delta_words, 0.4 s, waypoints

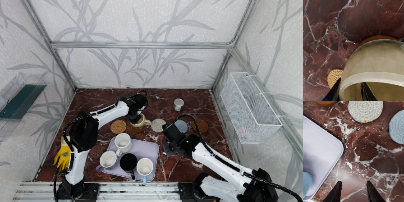R 100 762 319, -17 91 38, 92 1 40, 40. L -122 798 524, -11 93 35, 73 32 -60, 31. Camera 877, 0 77 64, 100 0 0

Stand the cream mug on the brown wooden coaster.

R left 20 up 35 near 31 cw 7 close 1 L right 14 up 16 away 14 tipaway 4 ccw 1 tipright 4 open 1
